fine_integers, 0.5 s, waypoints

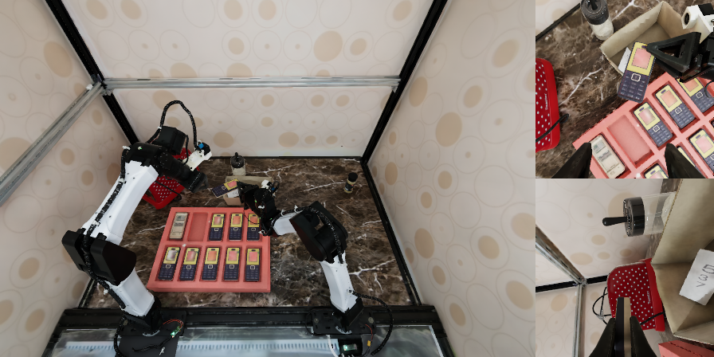R 460 47 139, 81 58 -10, -15 4 -99, 14. L 382 173 265, 38 -28 -88, -62 -79 -1, 64. Camera -129 -55 885, 64 -1 -77, -1 -100 0
45975,4703,13882,-14736,8680,-6266,1410,38207,17321,26476,27535,-9553,6966,6394

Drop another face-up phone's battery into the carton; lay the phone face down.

49638,3929,12696,-15083,10315,-6589,0,37787,16936,27003,27189,-9810,7070,6434
